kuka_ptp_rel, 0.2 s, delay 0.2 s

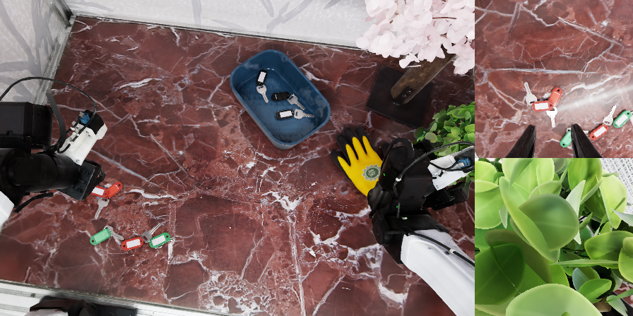R joints 12 97 43 26 64 27, 396 -377 156, 56 -80 -21, -82 -57 -3, 74. L joints 9 80 60 -56 7 24, 286 324 129, 26 -8 -96, -29 -96 0, 34. Camera 158 15 766, 30 4 -95, 14 -99 1

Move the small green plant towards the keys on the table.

R: PTP_REL {A1 4.84, A2 -1.77, A3 0.68, A4 -5.23, A5 1.84, A6 3.01}
R: GRIP(33.0)
L: GRIP(34.1)
